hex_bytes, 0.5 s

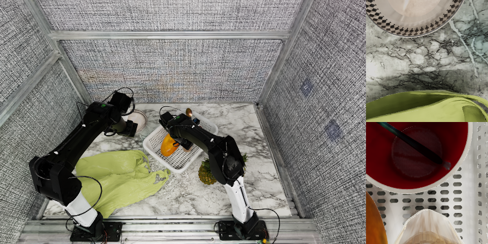R 20 770 507, 27 90 33, 75 2 -66, 50. L -280 662 496, -12 92 37, 98 17 -10, 88. Camera 868, 0 77 64, 100 0 0

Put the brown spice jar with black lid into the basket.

7B47FE88A7E9806803EA48008008008008008000C8
